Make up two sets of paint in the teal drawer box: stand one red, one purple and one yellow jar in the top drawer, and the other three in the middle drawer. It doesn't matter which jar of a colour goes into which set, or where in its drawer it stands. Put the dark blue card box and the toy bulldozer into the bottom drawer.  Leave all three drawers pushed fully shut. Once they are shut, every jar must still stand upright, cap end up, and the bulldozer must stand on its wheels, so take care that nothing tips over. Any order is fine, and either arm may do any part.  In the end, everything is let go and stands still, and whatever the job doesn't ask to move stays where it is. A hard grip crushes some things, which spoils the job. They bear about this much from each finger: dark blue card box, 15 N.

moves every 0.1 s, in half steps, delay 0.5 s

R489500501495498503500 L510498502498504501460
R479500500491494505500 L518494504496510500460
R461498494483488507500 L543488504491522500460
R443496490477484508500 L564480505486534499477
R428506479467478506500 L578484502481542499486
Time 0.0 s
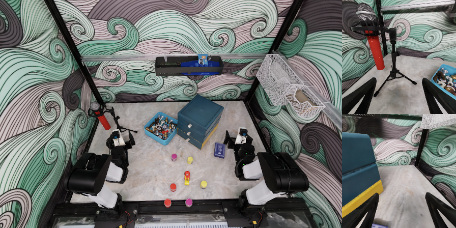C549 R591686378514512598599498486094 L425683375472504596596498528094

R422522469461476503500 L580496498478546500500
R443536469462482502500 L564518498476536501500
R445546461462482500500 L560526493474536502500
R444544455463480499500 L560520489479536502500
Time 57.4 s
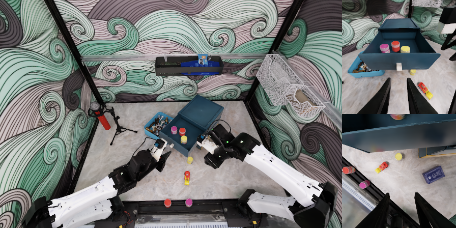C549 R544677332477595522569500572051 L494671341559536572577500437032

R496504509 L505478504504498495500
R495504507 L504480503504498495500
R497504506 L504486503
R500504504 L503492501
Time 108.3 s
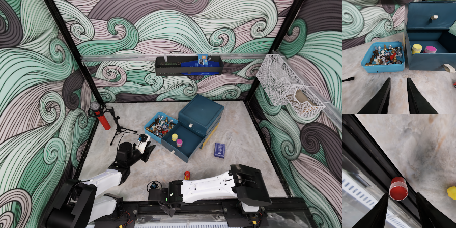C549 R496712292491599510557497582056 L471690361558534574579499439032

R491500500
R491498500
R492500502
R494500501
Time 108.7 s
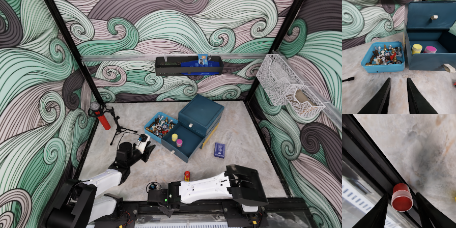C549 R494714292489599510557498582056 L471690361558534574579499439032

R496500500499498503460
R497498499498498501460
R499498498498500501462
R500498500500500500468
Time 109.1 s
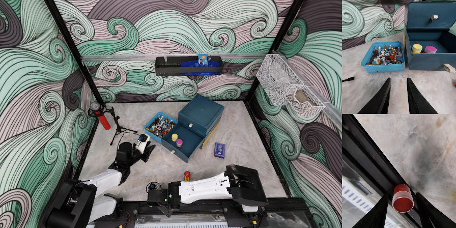C549 R493714292488599510557499582056 L471690361558534574579499439032

R500498500500500500468
R500498500500500500468
R500486500
R501474502
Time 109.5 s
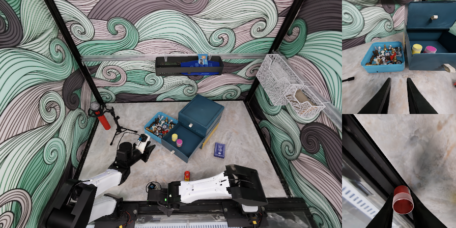C549 R493714293487599510556499583033 L471690361558534574579499439032

R508448519
R511422533
R518396560500502504490
R525378577502502508490
R534376586501500506490
R543384586502498504490
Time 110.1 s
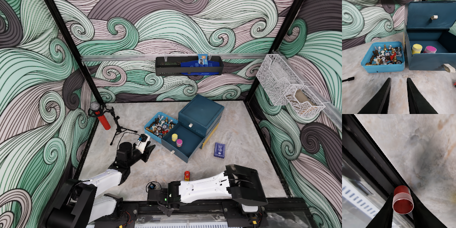C549 R493714293488599509556499583033 L471690361558534574579499439032

R546390582502496499490
R549394580
R549394580500494500490
R553394583500496500490
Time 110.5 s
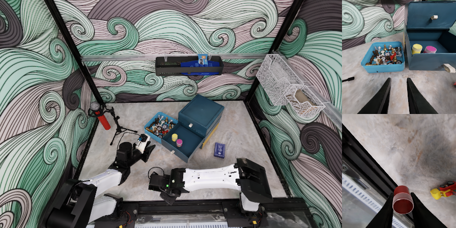C549 R496703303488599510559500580033 L471690361558534574579499439032

R551408575
R548422565500494500490
R542442555499492498490
R541464555498492496490
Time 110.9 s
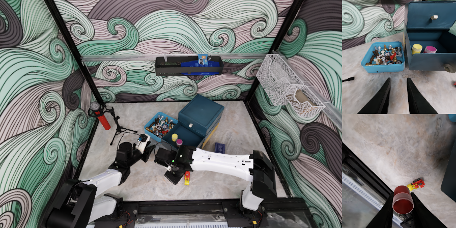C549 R502688319488599510562499579033 L471690361558534574579499439032

R538480564498494496490
R533494559498494496490
R529512559
R522524559499494503490
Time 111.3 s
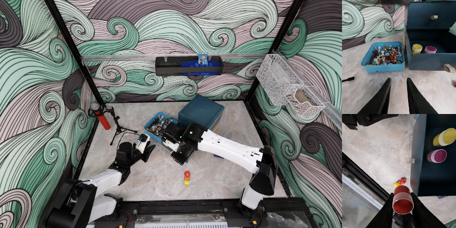C549 R509675335487598512564499577033 L471690361558534574579499439032

R517530559
R506524542
R501530531501496502490
R496530522
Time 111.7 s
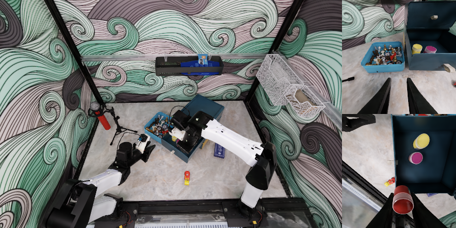C549 R516673346489599511564498577033 L471690361558534574579499439032

R499534523
R501532524
R500526522
R498520517
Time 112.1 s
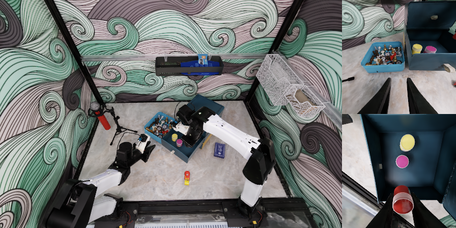C549 R520677354489599511564498577033 L471690361558534574579499439032

R496512509
R496514505
R495516503
R496522502
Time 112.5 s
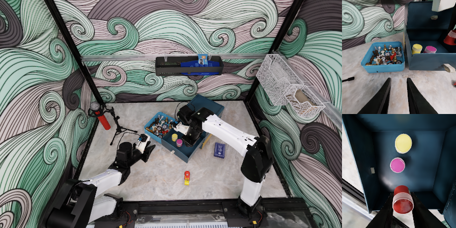C549 R521682358490599511564498577033 L471690361558534574579499439032

R497520504
R496516502
R495510503
R494506501
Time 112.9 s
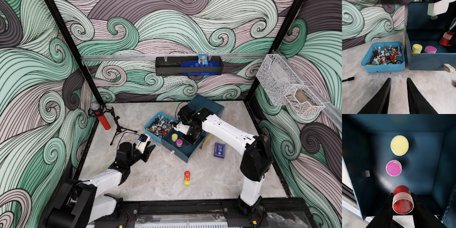C549 R521684360489599512563498577033 L471690361558534574579499439032

R495504498
R496504497
R496504497
R496504497
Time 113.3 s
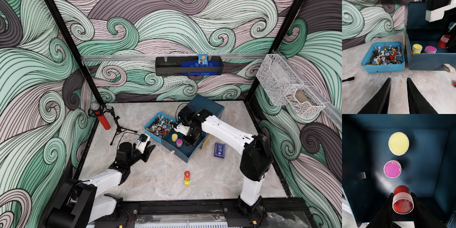C549 R521686360489599511563498577033 L471690361558534574579499439032

hold
hold
hold
hold
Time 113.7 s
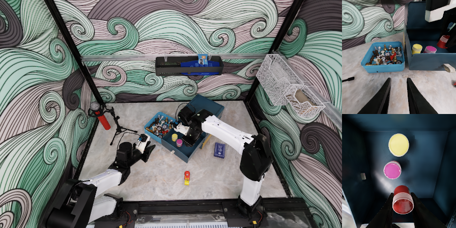C549 R521687360489599512563498577033 L471690361558534574579499439032

hold
R499506503
R499514503
R498526505
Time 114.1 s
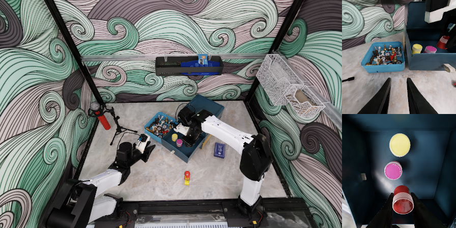C549 R521687360488599511563499578033 L471690361558534574579499439032

R497536508
R496532509
R496526509
R496510509
R497502508
R498498505
R500498504
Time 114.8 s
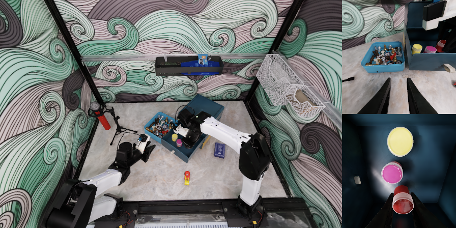C549 R521692360489599510563499578033 L471690361558534574579499439032

hold
R501496502
hold
hold
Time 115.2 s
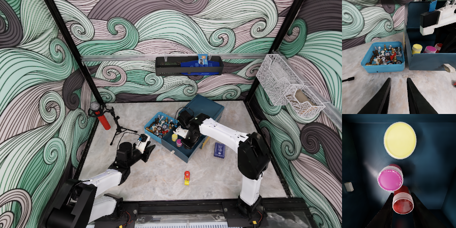C549 R520694361488599510563499578033 L471690361558534574579499439032

R501498502501500502519
R501498502501500502519
R500498500501500502517
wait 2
R499496498
R500482500
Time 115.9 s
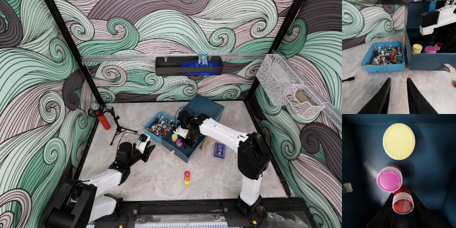C549 R520694361488599511563499578042 L471690361558534574579499439032

R500468500
R501440493501504502500
R501410488504506503500
R501416488504506503500
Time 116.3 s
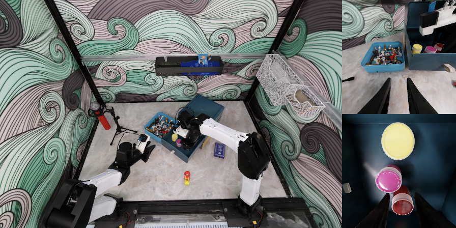C549 R520695361488599511563499578050 L471690361558534574579499439032

R506418465504516503500
R513426443504526503500
R513436439504528503500
R516444428505536504500
R523458423504544503500
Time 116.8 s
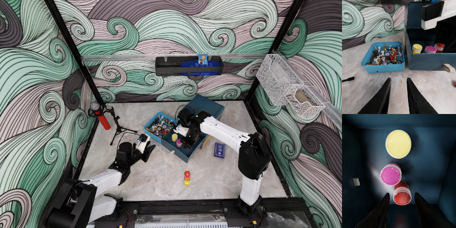C549 R521689361488599511563499577050 L471690361558534574579499439032

R521474432502542499500
R516482433504548500500
R515492433507554501500
R514512432507560501500 L510498493
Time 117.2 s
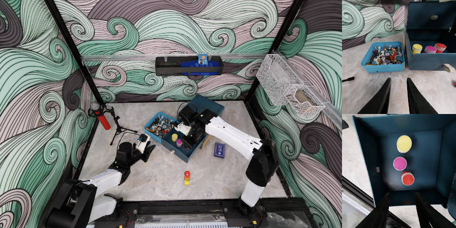C549 R521678354485598514569501572050 L471690361558534574579499439032

R510518438511564503500 L519494485
R510524459514564504500 L540486468
R509528470514562504500 L554482453
R509520484514556506500 L550488453496498500500
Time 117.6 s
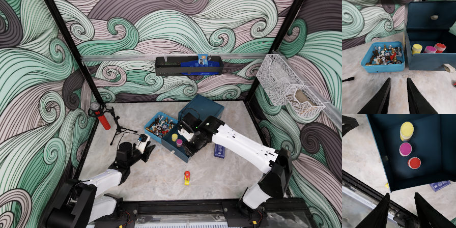C549 R522675342486598517581501559050 L471690361558534574579499439032

R510520488516552505500 L543500453492492502500
R509516491516546505500 L537512454490488503500
R510516493515542503500 L535510455493488504500
R509512495515536503500 L524506465495488503500
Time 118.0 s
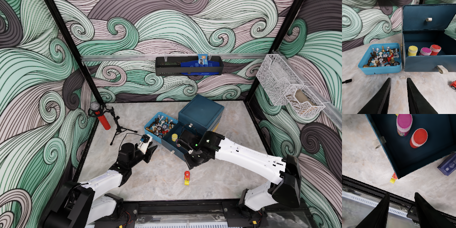C549 R524679329492598520592500539050 L476687358560532573577501437032

R510512497515536503500 L513508477496486502500
R509512495515534503500 L509508484496486502500
R510512497514532501500 L511506487497488499500
R509510500513528502500 L509504491497490499500
